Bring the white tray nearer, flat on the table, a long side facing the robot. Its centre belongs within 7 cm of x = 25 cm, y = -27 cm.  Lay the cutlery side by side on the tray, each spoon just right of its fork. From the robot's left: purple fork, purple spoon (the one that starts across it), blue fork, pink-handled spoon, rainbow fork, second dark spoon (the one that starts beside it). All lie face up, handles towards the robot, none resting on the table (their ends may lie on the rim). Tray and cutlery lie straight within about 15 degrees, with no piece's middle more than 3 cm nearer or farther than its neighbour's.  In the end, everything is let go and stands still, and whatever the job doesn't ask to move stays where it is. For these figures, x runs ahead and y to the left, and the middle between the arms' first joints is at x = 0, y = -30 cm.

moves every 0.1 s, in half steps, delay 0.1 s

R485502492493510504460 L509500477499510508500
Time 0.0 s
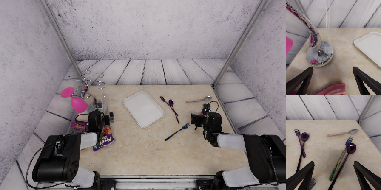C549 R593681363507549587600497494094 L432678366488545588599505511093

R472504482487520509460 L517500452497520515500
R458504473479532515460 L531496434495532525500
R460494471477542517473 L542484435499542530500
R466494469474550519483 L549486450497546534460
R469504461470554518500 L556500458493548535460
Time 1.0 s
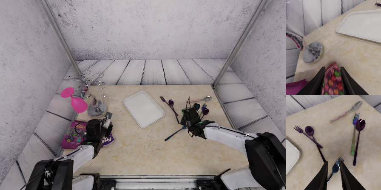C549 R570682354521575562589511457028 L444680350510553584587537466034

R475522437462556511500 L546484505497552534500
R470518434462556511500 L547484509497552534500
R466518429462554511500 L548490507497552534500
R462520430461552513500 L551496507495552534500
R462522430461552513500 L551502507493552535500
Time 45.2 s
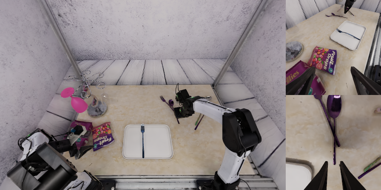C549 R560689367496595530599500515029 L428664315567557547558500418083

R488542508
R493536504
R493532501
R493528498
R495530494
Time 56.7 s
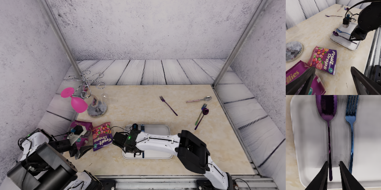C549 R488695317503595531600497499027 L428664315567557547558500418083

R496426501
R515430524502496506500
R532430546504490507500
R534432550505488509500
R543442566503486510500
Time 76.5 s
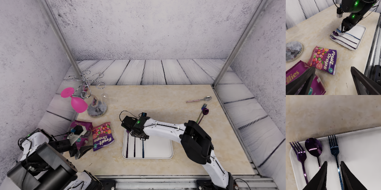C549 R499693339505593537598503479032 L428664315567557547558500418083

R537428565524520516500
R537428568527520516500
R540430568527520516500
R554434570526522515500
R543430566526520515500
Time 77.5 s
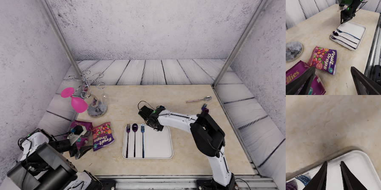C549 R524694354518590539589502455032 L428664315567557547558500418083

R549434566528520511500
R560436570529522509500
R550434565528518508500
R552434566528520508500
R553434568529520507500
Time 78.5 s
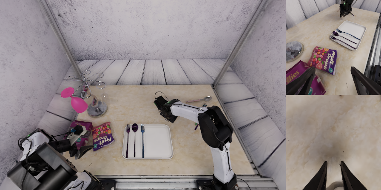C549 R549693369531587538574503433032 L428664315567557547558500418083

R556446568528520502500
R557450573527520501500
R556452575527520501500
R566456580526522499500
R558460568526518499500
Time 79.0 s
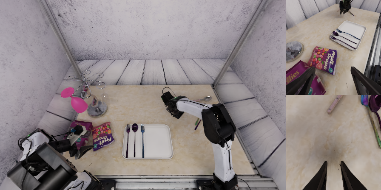C549 R561692376537585537566505425032 L428664315567557547558500418083

R561460569524520498500
R561458569524520498500
R569458578526522496500
R561458566523520496500
R566458565523520493500
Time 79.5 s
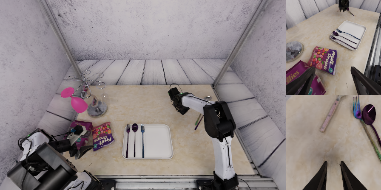C549 R574693384543583535555507417032 L428664315567557547558500418083

R567456566523520493500
R575458570523522493500
R568458561522520495500
R571458558520520493500
R568458558518520493500
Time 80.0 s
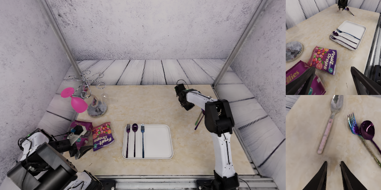C549 R588694393549581532543509410032 L428664315567557547558500418083

R569458562520518493500
R568460555518518493500
R551460538515512493500
R540460537516510491500
R533462535518508493500
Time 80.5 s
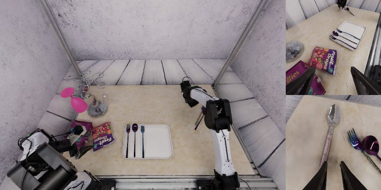C549 R598695399553580528535510407032 L428664315567557547558500418083

R535464538518510493500
R534464537518510493500
R536462535518510493500
R533460532516508494500
R530458532518508493500
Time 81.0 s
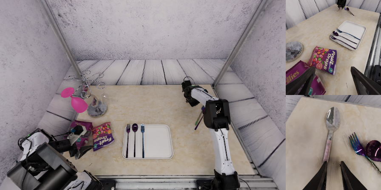C549 R601696401555579527531510406032 L428664315567557547558500418083

R529458533518506493500
R527460532518506493500
R523458530516506494500
R519456526516504494500
R515456524516504494500
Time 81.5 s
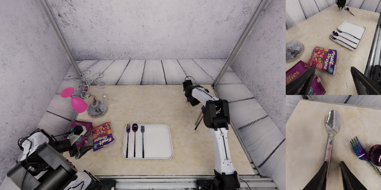C549 R604697403556579526529511405032 L428664315567557547558500418083

R514458522516504494500
R514458522516502494500
R514456522516502494500
R513460521513502494500
R510462518513502497500
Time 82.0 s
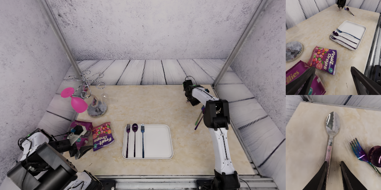C549 R605696403557578526528511405032 L428664315567557547558500418083

R504464517512500498500
R500472513510500499500
R499474508507500499500
R498476507
R498480504
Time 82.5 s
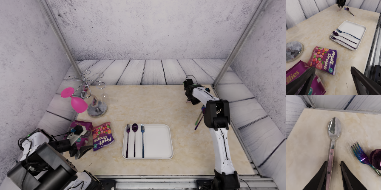C549 R606694405559576529527515405032 L428664315567557547558500418083

R497486503
R497494500
hold
R499504498
R499504498
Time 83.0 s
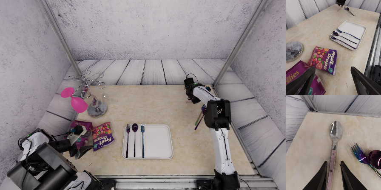C549 R606691406559575530527517405032 L428664315567557547558500418083

R499504498
R499504498
R499504498
R499504498
R499506498
R500506497
R500506497
R500508497
R514524504498498501500
R526542512
R531550515
R533560514
R525566510494496502500
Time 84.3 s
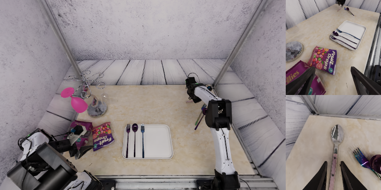C549 R609691408559574532527519406032 L428664315567557547558500418083

R513568510493494504500
R504558507494494502500
R500548506495496504500
R498544504495496504500
R500544503495498504500
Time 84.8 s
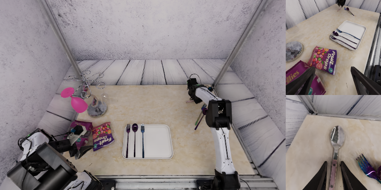C549 R612694409559574532528518406032 L428664315567557547558500418083

R498544501495498504500
R498544501495498504500
R500538500495498504500
R500524500
R500512500497500503468
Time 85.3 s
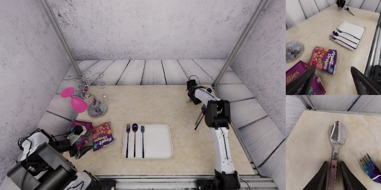C549 R612698409558575531529517406032 L428664315567557547558500418083

R500512497497500503468
R500508497497500500489
R499508493496500501490
R499508493496500501490
R499508493497500500490
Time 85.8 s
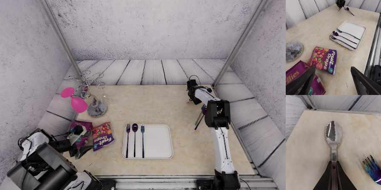C549 R612699410558575532529518406011 L428664315567557547558500418083

R499488493
R499468493
R499430493
R499392496
R500396503
R502414506506500498490
R504444499
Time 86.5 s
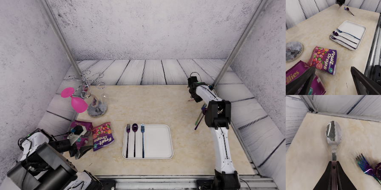C549 R611691409557577529529514405011 L428664315567557547558500418083

R503452500
R502450506509500498490
R503448510510502497490
R503450510512502495490
R503454510510502497490
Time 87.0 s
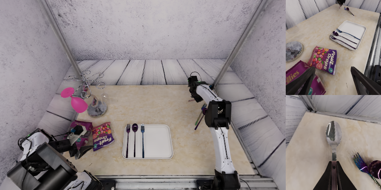C549 R611691408556578527529512405011 L428664315567557547558500418083

R504464505507502496490
R504472505507502496490
R503478503506502498490
R501486502
hold
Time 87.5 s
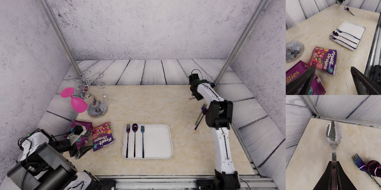C549 R612685409557576530529516406011 L428664315567557547558500418083

R500506500
R500508500
R500508500
R500508500
R500508500
R499508498
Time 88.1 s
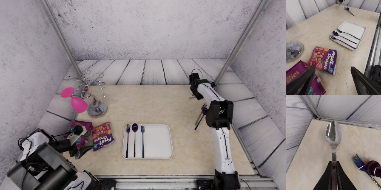C549 R612684409558576531529516406011 L428664315567557547558500418083

R499508498
R499508498
R499508498
R499508498
R499508498
R500508497
R475506480497490500490
R452506462499482498490
R448492460502480499490
R431462480511474501490
R423450490518472503490
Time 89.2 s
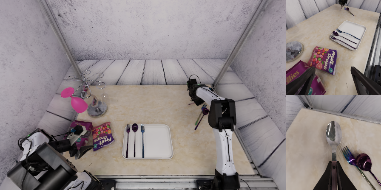C549 R606690399557577529535510407011 L428664315567557547558500418083

R422460477514470504490
R440472485511476504490
R439478484508474503490
R433482481508472503490
R423484463505468503490
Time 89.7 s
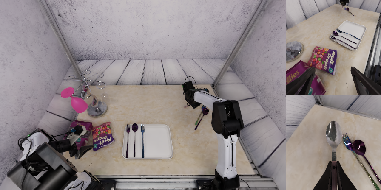C549 R595687391552576539547513413011 L428664315567557547558500418083

R433480481507474505490
R432476482507474505490
R431480478507474505490
R424486460504470505490
R437486472504474505490
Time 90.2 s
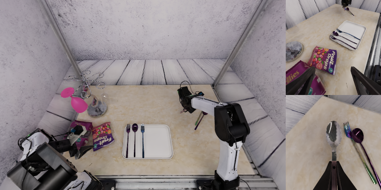C549 R583686383546576547559513421011 L428664315567557547558500418083

R432484476504474505490
R431484472504472505490
R424488460503470503490
R434488469503474503490
R431484472504474505490
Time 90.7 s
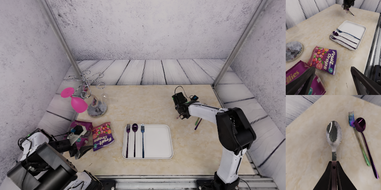C549 R571685374538576553571513431011 L428664315567557547558500418083

R433488468502474506490
R425490456501470504490
R436488468501474504490
R433488468502474506490
R430490465502474506490
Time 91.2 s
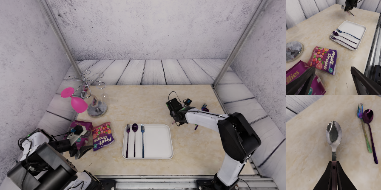C549 R561684367530576558579514440011 L428664315567557547558500418083

R424492454501472504490
R435492464501476504490
R435492464501476504490
R435492461501474504490
R427492452500472503490
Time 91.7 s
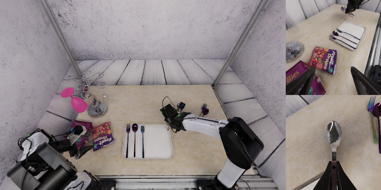C549 R549684358521576562587515453011 L428664315567557547558500418083

R436490462501476504490
R436492462501476504490
R437494457500476503490
R427494449500472503490
R439492460500476503490
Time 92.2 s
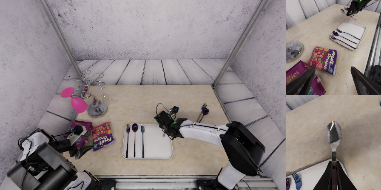C549 R536683349511575565593515467011 L428664315567557547558500418083

R442492460500478503490
R440494457500478503490
R429494448498474501490
R440494457498478501490
R442494460498478501490
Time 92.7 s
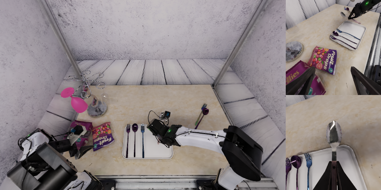C549 R524683339500575566597515482011 L428664315567557547558500418083

R438494458498478501490
R426494450498474501490
R434494459497478503490
R446520470498482501490
R458544478497486500490
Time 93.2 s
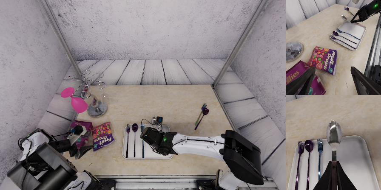C549 R514682331491575566598517494011 L428664315567557547558500418083

R464552483497488500490
R474554485497490500490
R482550492497492500490
R485548495497494500490
R486548496497494500490
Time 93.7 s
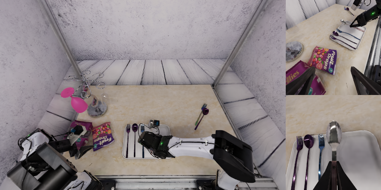C549 R511689330490575565599516496011 L428664315567557547558500418083

R488542495497494500490
R488538495497494500490
R488534495497494500490
R489536493497494500490
R492536494496494498490
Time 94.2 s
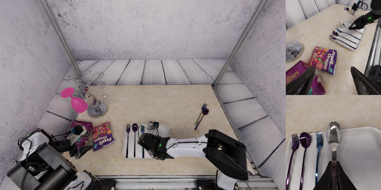C549 R511694330489575566598517497011 L428664315567557547558500418083

R492536494496494498490
R491528492496494498490
R492524494496494498490
R492520494496494498515
R494522492496494498515
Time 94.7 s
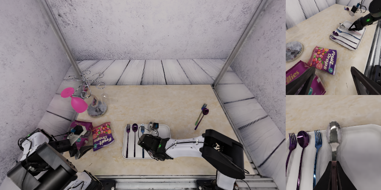C549 R511696330489574566598518497012 L428664315567557547558500418083

R494522492495494497512
R495522491495494497500
R498520491496494495500
R496514493497496497500
R498506494
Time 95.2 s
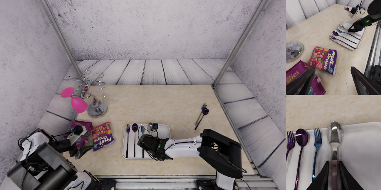C549 R510698330489575565599517498024 L428664315567557547558500418083

R497504497
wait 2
R500478500
R500454500
R500436500
R497420500
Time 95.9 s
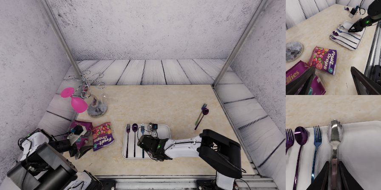C549 R511697329490577563599514499024 L428664315567557547558500418083

R494416502
R495424504
R527438513497506503494
R555444524494510502494
R553448525495510504500
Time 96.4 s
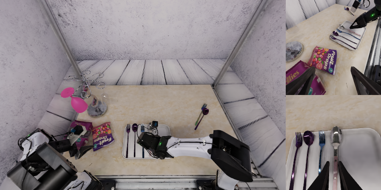C549 R512688329490578562599515498019 L428664315567557547558500418083

R567460532494514502500
R576480527492514499500
R591492530490516498500
R571488521493512498500
R566482522493512501500
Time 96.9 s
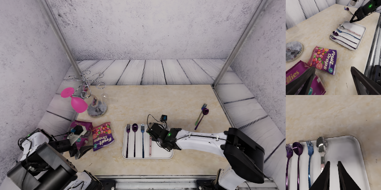C549 R525686335496581559598514487019 L428664315567557547558500418083

R568480524494512502500
R583482529491514502500
R568482524496512501500
R564484522494510502500
R568486521493510501500
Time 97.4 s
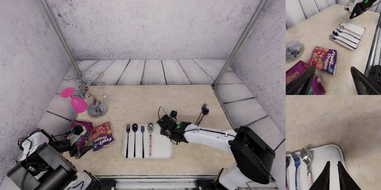C549 R538686341501584555597513477019 L428664315567557547558500418083

R583486526490514501500
R565484521494512500500
R562484518493510501500
R567484519494510502500
R582482528493514501500
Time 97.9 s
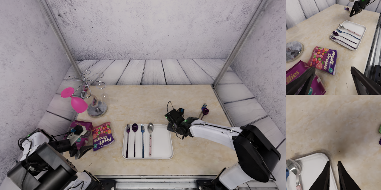C549 R550687346506587549594511469019 L428664315567557547558500418083

R564480522496510501500
R559480520496508501500
R562478526494510502500
R575476536494514502500
R559476532497510503500
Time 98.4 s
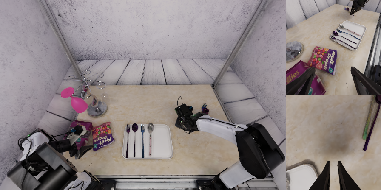C549 R565688350510590542591508459019 L428664315567557547558500418083

R556484529496508501500
R562492526492510499500
R577492534489514499500
R562488529494512500500
R559486526494510500500
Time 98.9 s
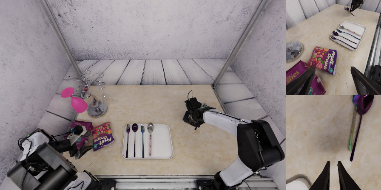C549 R580688357515592536586506449019 L428664315567557547558500418083

R563488525492510499500
R577490534490512501500
R565488526493510501500
R562492523492510499500
R559494520492510499500
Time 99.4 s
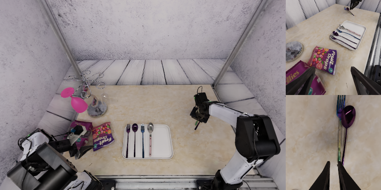C549 R592688362517594530582503443019 L428664315567557547558500418083

R562494526492510499500
R564494522492512499500
R542492512494506500500
R528498511496504501500
R522504507
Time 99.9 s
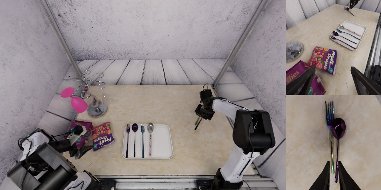C549 R601689366519595526579501438019 L428664315567557547558500418083

R525506510
R526504512500504500500
R521498516
R520496520503504500500
R521494522504506499500
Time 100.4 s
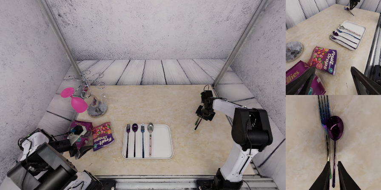C549 R603693366519596522578499438019 L428664315567557547558500418083

R524494522504506499500
R520494517504504499500
R517490514
R515486514
R512484514
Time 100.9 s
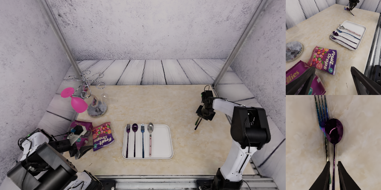C549 R605695367519596521578498437019 L428664315567557547558500418083

R513484512
R513484512
R511488509
R505492503
hold
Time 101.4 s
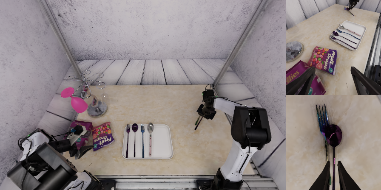C549 R606694369520595523577499436019 L428664315567557547558500418083

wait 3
R507500499
R514502501500498500500
R515512503
R511520507
R502520506
R500524506
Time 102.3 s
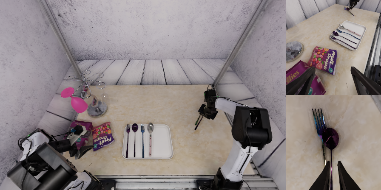C549 R609694369520595523577499436019 L428664315567557547558500418083

R500522506
R501524504
R501528504
R501528504
R500528503
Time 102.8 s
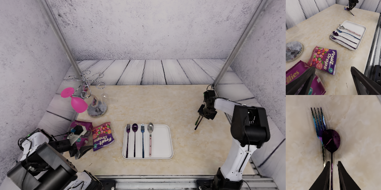C549 R609697370520595523577499437019 L428664315567557547558500418083

R500524500
R500520500
R499518498
R499518496
R498518494
